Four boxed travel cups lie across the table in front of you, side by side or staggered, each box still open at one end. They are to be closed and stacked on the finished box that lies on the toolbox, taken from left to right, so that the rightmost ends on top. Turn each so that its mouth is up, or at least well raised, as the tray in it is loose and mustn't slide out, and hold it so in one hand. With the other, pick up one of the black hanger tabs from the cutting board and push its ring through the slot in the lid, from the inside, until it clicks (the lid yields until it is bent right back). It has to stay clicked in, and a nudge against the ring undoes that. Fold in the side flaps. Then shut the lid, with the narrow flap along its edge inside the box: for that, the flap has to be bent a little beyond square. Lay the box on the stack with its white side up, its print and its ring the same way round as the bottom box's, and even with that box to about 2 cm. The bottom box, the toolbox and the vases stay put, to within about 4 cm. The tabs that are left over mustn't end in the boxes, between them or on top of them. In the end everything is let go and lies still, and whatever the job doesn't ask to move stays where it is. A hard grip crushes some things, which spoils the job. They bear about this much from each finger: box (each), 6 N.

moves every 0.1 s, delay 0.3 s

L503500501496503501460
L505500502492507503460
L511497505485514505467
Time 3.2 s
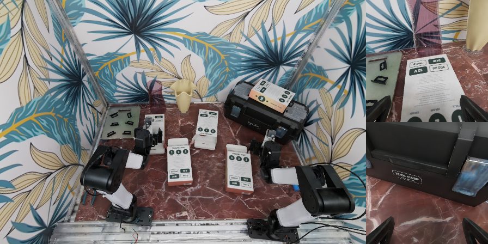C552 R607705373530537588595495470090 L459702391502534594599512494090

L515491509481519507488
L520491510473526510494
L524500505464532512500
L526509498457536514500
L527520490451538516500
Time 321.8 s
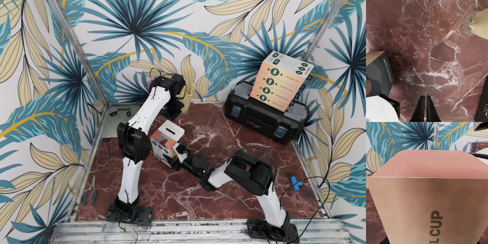C552 R483698355420503560560500580055 L493681388508599513564485575002

L487490489
L487480489
L488475489503499498500
L489477489
L489482488
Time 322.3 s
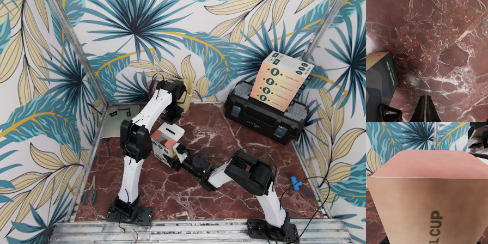C552 R483698355420503560560500580055 L491688387505600506563492577002

L488487486
L487488485500500499500
L486489483502500498500
L486488484504501496500
L491490491504501496500
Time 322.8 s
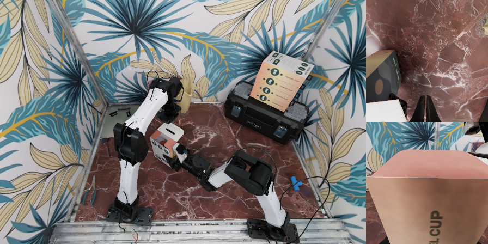C552 R483698355420503559560500580055 L488681384506599509562489577002

L495492496503501497500
R501500501 L498496498
R501500502 L498499499
R501500502 L498498499
R502500502 L498499499
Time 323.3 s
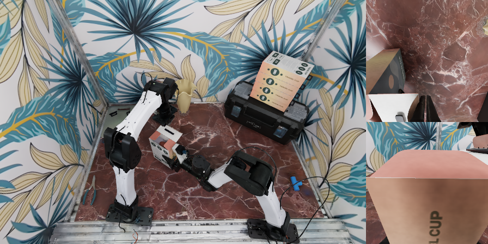C552 R482698354419503558558500581055 L485679379508599512562485577001

L498499498
L498498498
L498498498
L498497498
L498498498
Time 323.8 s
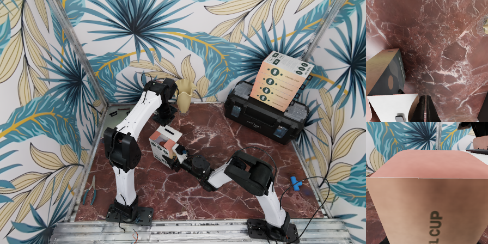C552 R482698354419503558558500581055 L485679379509599512562485577001

L498500499
L498500499
L498501499
L500499506499501496500
L502496513498501490500
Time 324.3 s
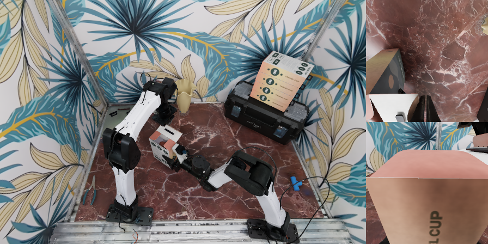C552 R482698354419503558558500581055 L485678379510599513562484577001

L503498519497502484500
L506503522496504481500
R498500498 L509516520494507477500
R497500497 L511523518493509474500
R497500497 L511525517494509472500
R497500497 L512527517495510471500
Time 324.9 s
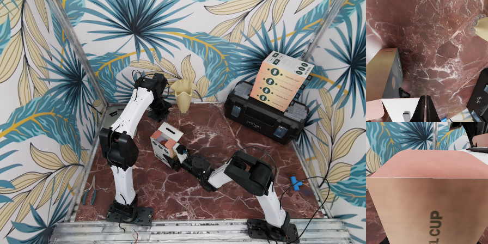C552 R483698355421503561561500579055 L482676383523597511559478578001

R497500497 L513527515496510470500
R497500497 L513525512496509470500
R498500498 L514521503497508469500
R498500498 L515518494498506468500
R498500498 L515515490499505469500
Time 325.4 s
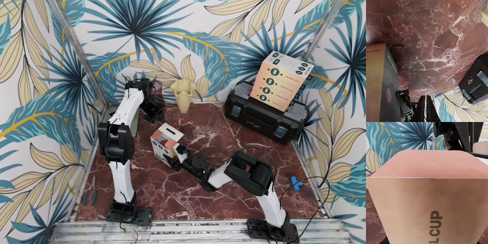C552 R483698355421503561561500579055 L480684386550586499556468577001

R498500498 L514509491501504471500
R498500498 L513492498505503477500
R498500498 L511481501506502482500
L509472502506501488500
L507467500505501491500
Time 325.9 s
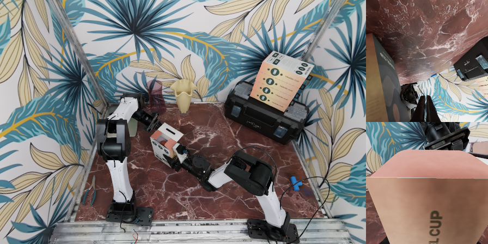C552 R483698355420503560560500580055 L480693380574566489548460578001

L505463499504500495500
L503461499504500498500
L501463496504499501500
L500466492504498505500
L497471487504497509500
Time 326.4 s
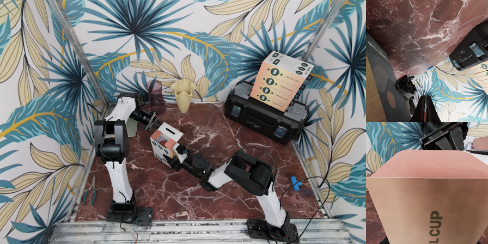C552 R483698355420502560560500580055 L481686379579560491545453576001

R501501502 L495475484504496513500
R501501502 L493481482504495515500
L491487481503495517500
L491496481502496518500
L491502483501496518500
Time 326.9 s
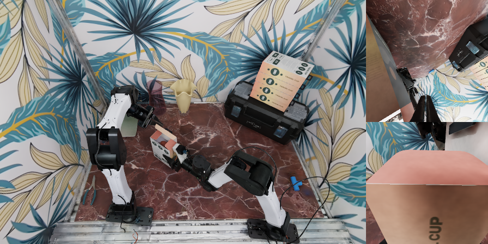C552 R483698354420502559559500580055 L478674376572569498548451573001

L490506486500496518500
L490507487500497517500
L491508490499498516500
L492510490498498514500
L494512493497499512500
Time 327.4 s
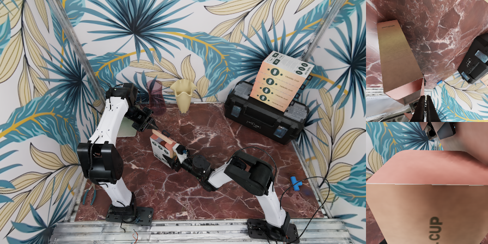C552 R483698354420502559559500580055 L473671367556583504555459573001

L496513495497499510500
L498513498499499507500
L500513499499499506500
L501512501501499503500
L503511505
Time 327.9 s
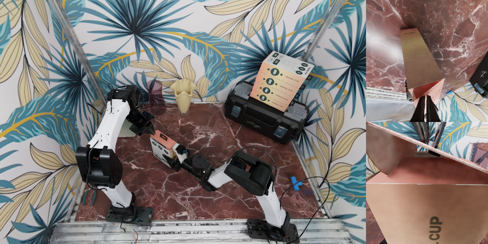C552 R483698354420502559559500581055 L469674362542591502560471574001

L504508507
L505506508
L505506508
L505506508
L505506508
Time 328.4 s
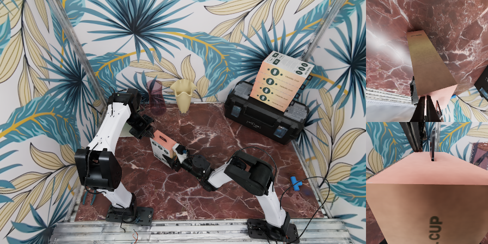C552 R483698354419502559559500581055 L468677360538592502561473575001

L505506507
L505506506
L504506505
L504505504
L503505503
L502505502
L501505501
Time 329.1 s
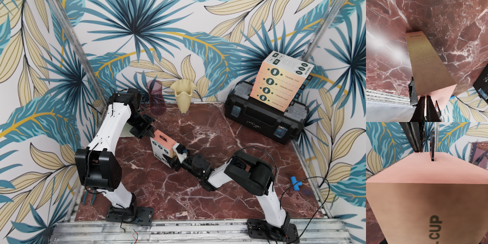C552 R483698355420502560560501580055 L469677361538592503560473575001

L500505501
L500505501
L500504500
L500504500
L500504500
L500503499
L500503499
L500503499
L500503499
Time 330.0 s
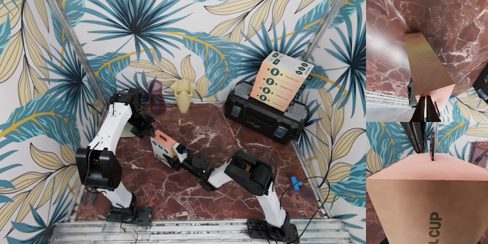C552 R483698355420503560560501580055 L469677362538592503560472575001

L500503499
L500503499
L500503499
L500503499
L500503499
L500502499
L494492498501499501500
L488481497504497502500
L484474497508499503500
L481467497511502503500
R502498506494501503500 L478466498515510506500
R505496511489501506500 L479467497518518507500
R509492518481501511500 L479470495519527510500
R513489525473501515500 L478472495521532511500
R516486530468502518500 L476472496522535512500
